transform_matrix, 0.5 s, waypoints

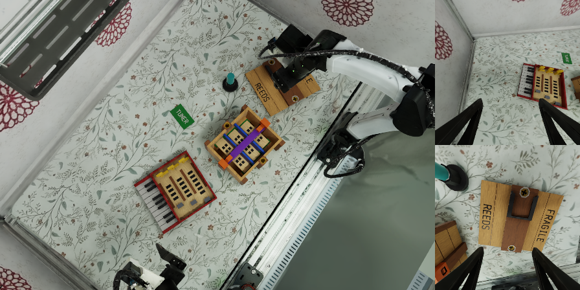R 267 -335 109, 16 -5 -99, -27 -96 1, 75. L 270 330 227, 76 -7 -64, -10 -100 -1, 89. Camera 219 106 985, 11 -15 -98, -81 -59 0
right matrix: 0.951 -0.268 0.157 0.267 -0.263 -0.963 -0.052 -0.335 0.165 0.009 -0.986 0.109; gripper: 0.075
left matrix: 0.639 -0.097 0.763 0.270 -0.067 -0.995 -0.071 0.330 0.766 -0.006 -0.643 0.227; gripper: 0.089

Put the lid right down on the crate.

right matrix: 0.909 -0.388 0.153 0.272 -0.382 -0.922 -0.067 -0.355 0.167 0.003 -0.986 0.071; gripper: 0.079
left matrix: 0.641 -0.098 0.762 0.270 -0.067 -0.995 -0.072 0.330 0.765 -0.005 -0.644 0.227
